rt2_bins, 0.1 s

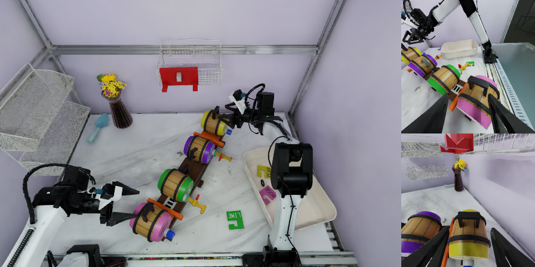R 544 -167 216, 46 85 -25, 88 -47 -1, 68. L 140 147 223, 8 -95 -31, -100 -7 -6, 68. Camera -126 -55 884, 64 -1 -77, -2 -100 0

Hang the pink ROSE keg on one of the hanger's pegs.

0 128 128 128 128 128 128 72 128 128 128 128 127 128 73
